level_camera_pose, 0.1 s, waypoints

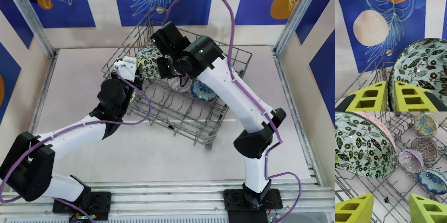R 5 598 528, -17 77 61, 95 -3 31, 36. L -116 621 576, 22 -9 97, 97 9 -22, 5. Camera 938, -1 86 52, 100 1 0
R501649382483577561595497531036 L471655394522491597597509478005

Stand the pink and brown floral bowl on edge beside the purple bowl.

R501650382483577562595496530037 L472653390526487596596508475000
